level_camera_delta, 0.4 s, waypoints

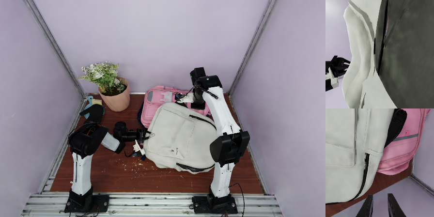R 174 619 543, 7 92 38, 17 -39 90, 18. L -70 781 448, 100 6 5, -7 96 28, 30. Camera 876, -1 77 64, 100 1 0

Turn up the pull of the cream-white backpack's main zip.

R491575506481509482501 L500497503502497500470
